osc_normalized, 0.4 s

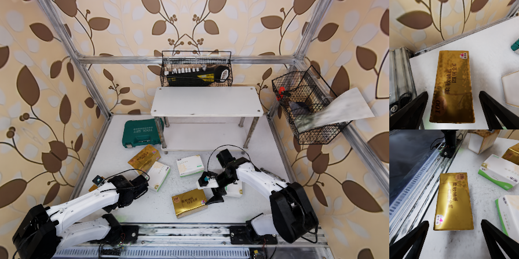R 153 -90 98, -24 72 -65, 95 31 -1, 93. L 155 336 96, 36 67 -64, 88 -47 0, 93. Camera -140 -59 887, 65 1 -76, 0 -100 -1

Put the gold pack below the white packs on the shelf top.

[-0.044, 0.094, -0.011, 0.000, 0.000, 0.000, -1.00, 0.024, 0.046, -0.024, 0.005, 0.008, -0.024, -1.00]
